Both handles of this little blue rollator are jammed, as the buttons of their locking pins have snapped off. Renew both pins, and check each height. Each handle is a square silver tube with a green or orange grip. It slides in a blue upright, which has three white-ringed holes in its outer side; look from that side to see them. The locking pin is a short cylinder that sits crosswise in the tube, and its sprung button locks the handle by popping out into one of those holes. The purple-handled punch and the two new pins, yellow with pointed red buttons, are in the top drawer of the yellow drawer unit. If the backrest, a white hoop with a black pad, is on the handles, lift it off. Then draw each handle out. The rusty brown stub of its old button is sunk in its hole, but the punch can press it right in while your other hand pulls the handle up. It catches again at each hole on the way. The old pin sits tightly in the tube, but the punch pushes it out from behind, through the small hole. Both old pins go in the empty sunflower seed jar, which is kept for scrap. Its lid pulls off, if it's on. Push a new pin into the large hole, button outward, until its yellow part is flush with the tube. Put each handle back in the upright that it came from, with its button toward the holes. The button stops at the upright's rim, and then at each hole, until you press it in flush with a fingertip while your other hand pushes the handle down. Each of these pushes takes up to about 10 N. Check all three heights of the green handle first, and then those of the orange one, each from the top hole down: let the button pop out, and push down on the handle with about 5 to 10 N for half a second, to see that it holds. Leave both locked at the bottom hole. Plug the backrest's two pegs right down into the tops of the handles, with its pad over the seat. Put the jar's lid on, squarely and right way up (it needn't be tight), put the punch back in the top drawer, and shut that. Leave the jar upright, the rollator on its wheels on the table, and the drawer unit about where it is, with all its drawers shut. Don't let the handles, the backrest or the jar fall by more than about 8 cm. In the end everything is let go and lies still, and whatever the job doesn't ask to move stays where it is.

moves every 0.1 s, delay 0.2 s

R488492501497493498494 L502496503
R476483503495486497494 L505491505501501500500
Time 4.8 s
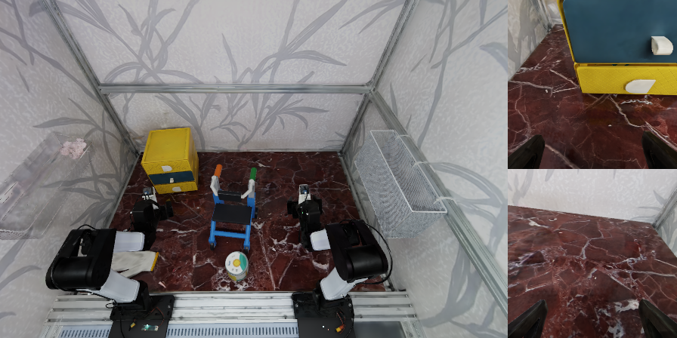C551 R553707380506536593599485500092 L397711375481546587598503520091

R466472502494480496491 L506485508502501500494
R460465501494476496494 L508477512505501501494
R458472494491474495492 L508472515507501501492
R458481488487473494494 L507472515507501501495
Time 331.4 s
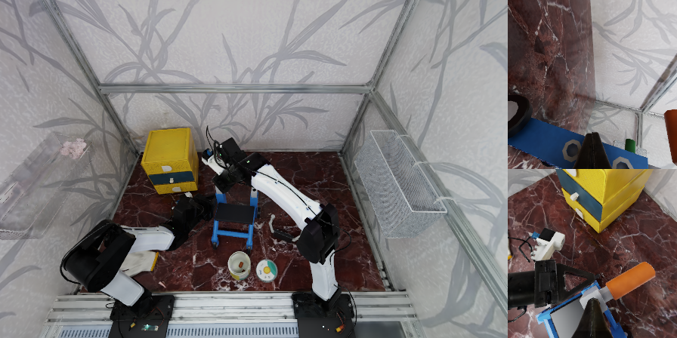C551 R467668372449578535557501582000 L462698375542530586504405531000

L514496497501504499500
R499498500 L517495495501507498500
R499499501 L518494494501508498500
R499500501501500501500 L519494493501509497500
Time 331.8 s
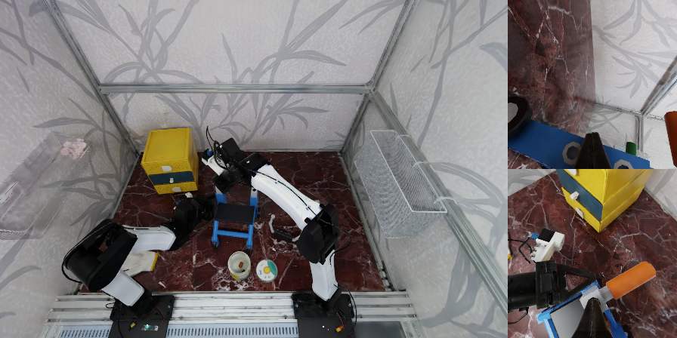C551 R467668372449579534557501582000 L462698376540530587504405531000

R499503501 L518494494501509497500
R500506501 L518494494501508498500
R501507500500500500500 L518494494501509498500
R503509498499501499500 L518494494501509498500
R505511496498501498500 L517494494501508498500
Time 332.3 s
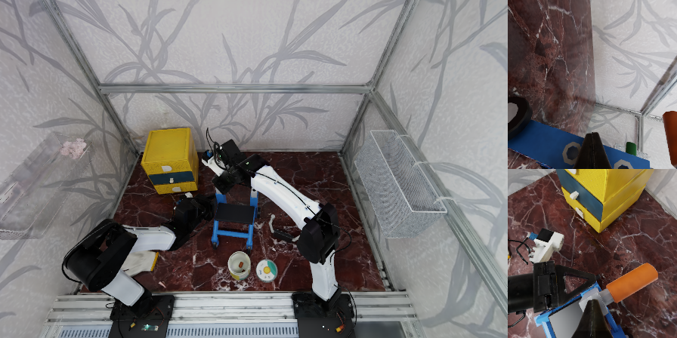C551 R467670372448578535557501582000 L462698376540530587503405531000

R506513495497501497500 L516494494501508498500
R504509498499501499500 L514495494501508498500
R501504500501501501500 L512496495500507499500
R500504501 L499496497500506499500
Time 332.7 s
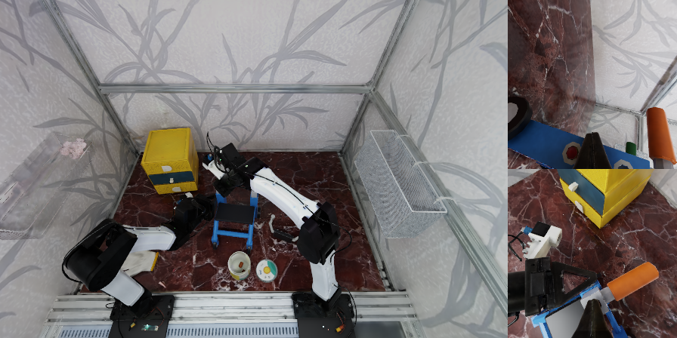C551 R467674372449580533557502582000 L462698376540530587503405531000

R501506500502501501500 L486495499500505500500
R506516496498501497500 L485494499500504500500
R511527491494501493500 L483495499
R516538486489501489500 L483499500500498501500
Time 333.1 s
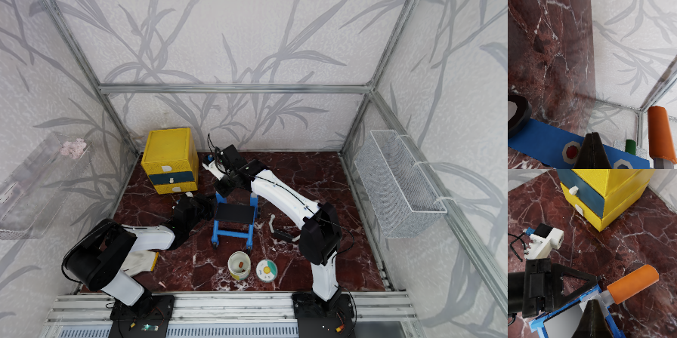C551 R467675372447577535556501583000 L462697376544530585503405531000

R520551482485502485500 L483504500499496502500
R521555481483502483500 L485506500499495503500
R521559480483501482500 L488506500499495503500
R521558481483501483500 L488507500499495503500
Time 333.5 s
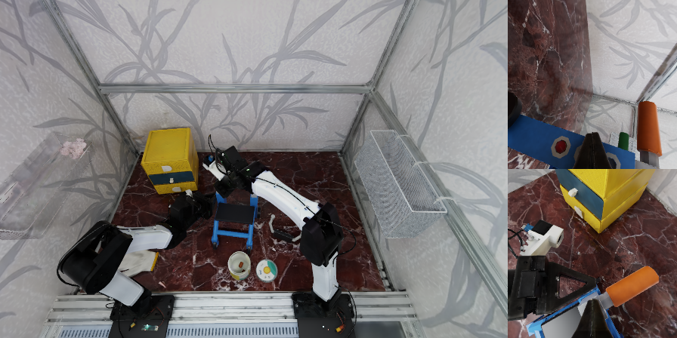C551 R466675372446576536556501583000 L463695375548528583503405530000

R521558481483501483500 L486507500499495503500
R521558482483502483500 L484507498499494503500
R520558481483501483500 L483506495499494503500
R520557481483501483500 L482506492499494503500
R519557482484501484500 L482504491499494503500
R515546486487501487500 L482502494500494503500
R512536490490501490500 L483504497499494503500
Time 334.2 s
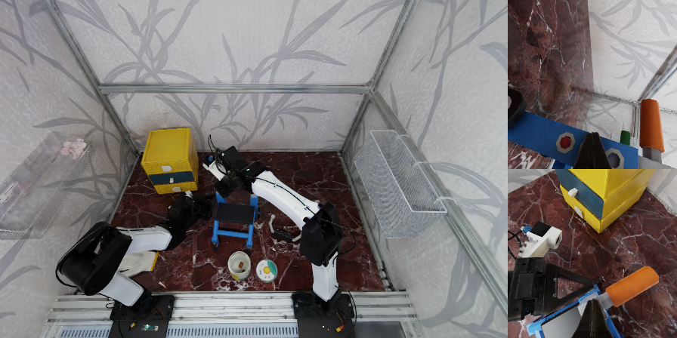C551 R466675372446576536556501583000 L462696374548528583503405530000

R512536490490501490500 L483507498499494503500
R510528491492501492500 L484508498498494503500
R509522492493501493500 L483508498498494503500
R507517493495501495500 L483507499499494503500
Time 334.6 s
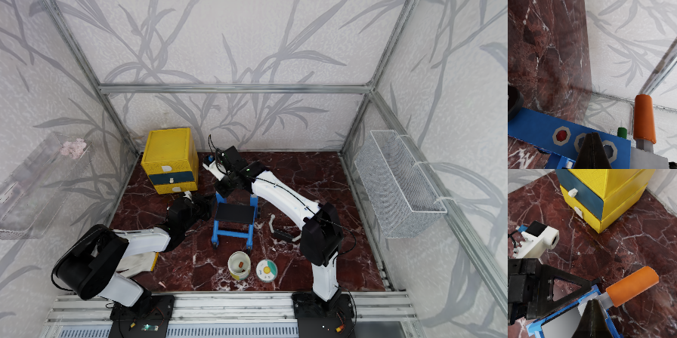C551 R466675372446576536556501583000 L462694373549527583503404529000

R506513495496501496500 L485507500499495503500
R506510495496501496500 L489505501499496503500
R507507495496501496500 L492503502499496502500
R506504496496501496500 L494501502500497501500
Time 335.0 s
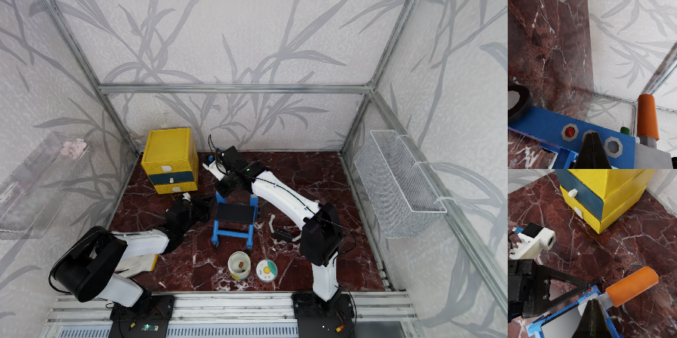C551 R466675373446576536556501583000 L461696372547528584503405530000

R506501496497501497500 L496501502
R505498496497501497500 L498501501
R504495497498501498500
R504495498498501498500
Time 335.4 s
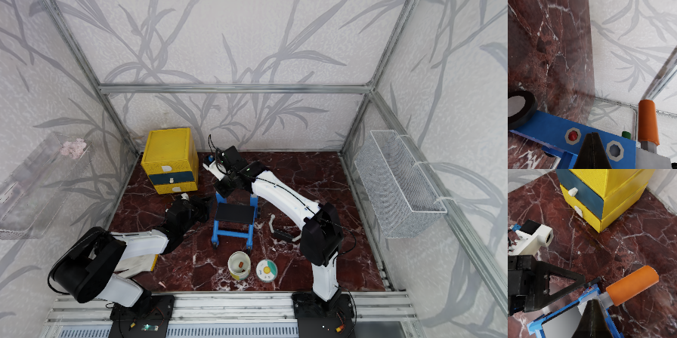C551 R467675372447577536556501583000 L459696372544529585504405531000

R503496499
R502497500
R501497500
R501497500
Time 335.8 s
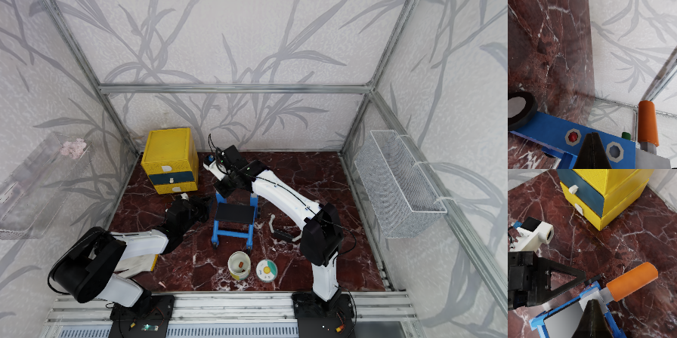C551 R467675371447578535557501582000 L459696372544529585504405531000

R501497500
R500497501
R500498502
R500500502
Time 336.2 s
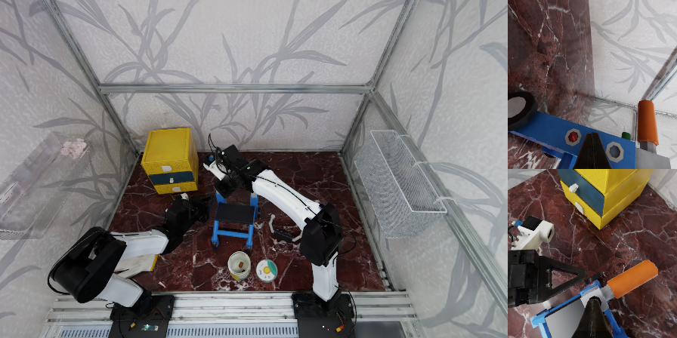C551 R468674371448578534557501582000 L459696372544529585504405531000

R500502502
R499503502
R500503502
R500501501
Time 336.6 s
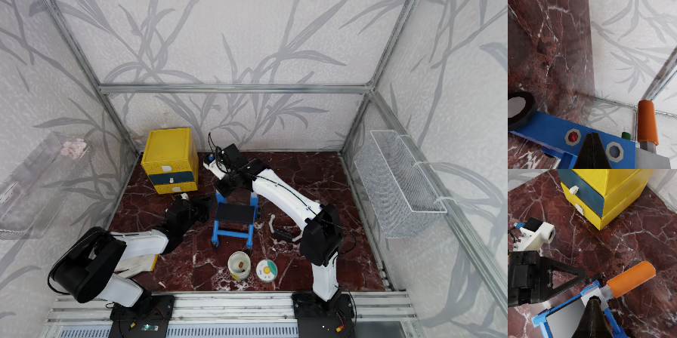C551 R468673371448578534557501582000 L459696372544529585504405531000

hold
hold
R500492499500499500504 L499503500499500501500
R500485498500498500500 L499504499
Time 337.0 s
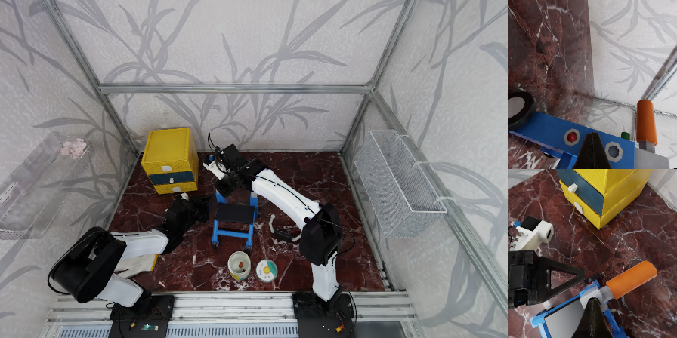C551 R468674371448578535557501582000 L459696372544529585504405530000

R514484496500495500514 L496501493500500504500
R529490492499493500509 L494498487501500506500
R541496489499491499505 L492494483502499507500
R548492485500491500505 L494488482503499507500
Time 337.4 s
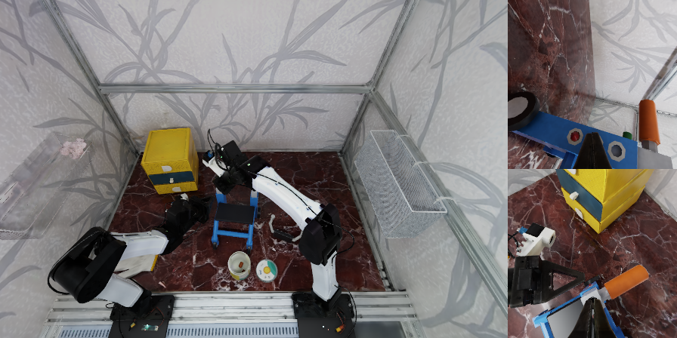C551 R468671372448578535556501583007 L458697371544530585505405531000

R545487482502490502507 L497488482503500507500
R541489479502489503500 L499491482502500507500
R540495477501489503509 L502493483502500507500
R540500478501489503508 L504493483502501507500
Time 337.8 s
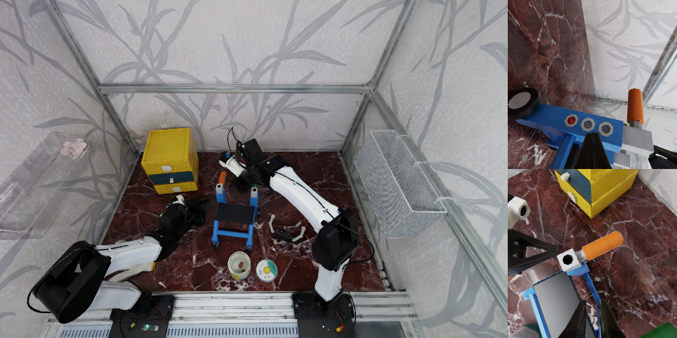C551 R484670371448579532554501584015 L456692367542527586509404526000

R539502477501490503500 L506492484503501507500
R537505476502490504509 L509490485503501507500
R535508475502490504509 L512488486504502507500
R533510476503489505505 L513486486503502507500
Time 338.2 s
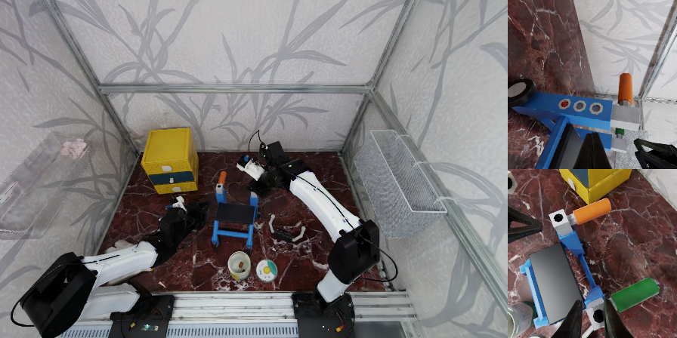C551 R499671368446578530550501586025 L459688362543526586514403521000

R530513478503489505508 L514481488504502506500
R528516477504489506508 L516475489505502505500
R525518476504489506500 L517472490506502504500
R523521475503489506509 L515473489506502504500
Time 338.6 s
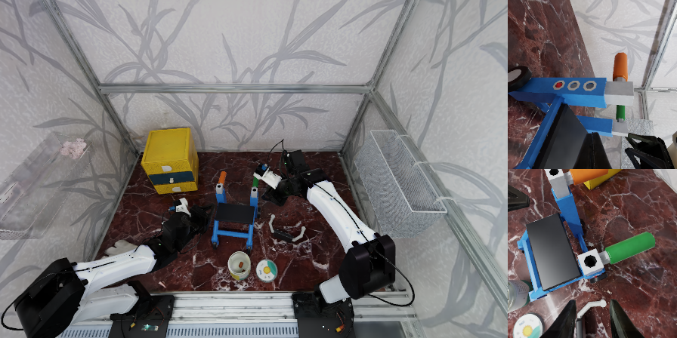C551 R512677363443577528547502588037 L464686357546526585521404518000

R520522476503489507509 L513475488506501504500
R519524476503489507500 L512475488506501504500
R509514481503491506500 L508480493504500503500
R508514480504491507500 L507479493504500503500
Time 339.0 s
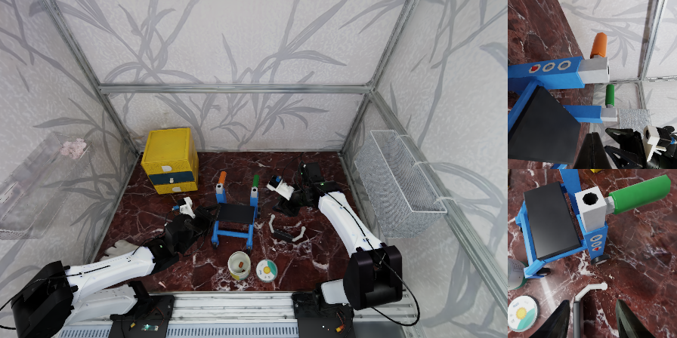C551 R523686357440576525543504590047 L469680353549523584525404511000

R510516479504492507500 L507478491505501503500
R515525473503493508500 L510475487506502503500
R510517479502494507500 L507478491505501502500
R507516478503493507500 L507477491505501503500
